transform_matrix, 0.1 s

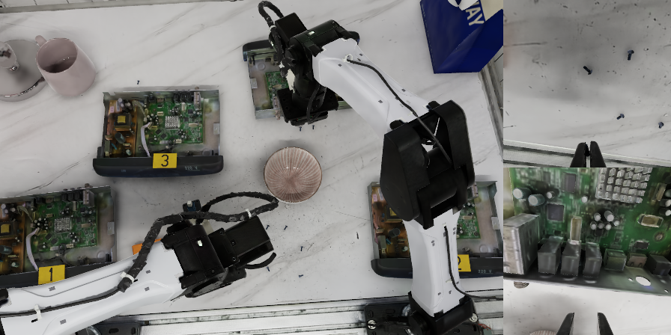R 395 -128 51, -3 -2 -100, 19 -98 1, 18. L 109 58 58, 2 -4 -100, 27 -96 4, 4. Camera 39 -1 833, 32 -2 -95, -7 -100 0
right matrix: 0.981 0.192 -0.034 0.395 0.192 -0.981 -0.022 -0.128 -0.038 0.015 -0.999 0.051; gripper: 0.018
left matrix: 0.963 0.267 0.024 0.109 0.268 -0.963 -0.040 0.058 0.013 0.045 -0.999 0.058; gripper: 0.004

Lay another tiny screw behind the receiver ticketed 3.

right matrix: 0.868 0.497 -0.017 0.342 0.497 -0.868 -0.023 -0.124 -0.026 0.011 -1.000 0.108
left matrix: 0.979 0.199 0.052 0.170 0.200 -0.979 -0.023 0.086 0.047 0.033 -0.998 0.092; gripper: 0.000
